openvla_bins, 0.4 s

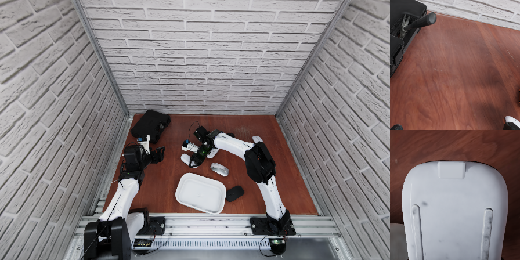R -13 189 900, -53 68 50, 34 -38 86, 56. L -204 101 830, 31 -38 87, 93 -7 -36, 80. Camera 882, 2 -63 -78

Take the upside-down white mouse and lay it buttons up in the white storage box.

127 119 105 94 103 168 113 145 132 113 118 182 116 220
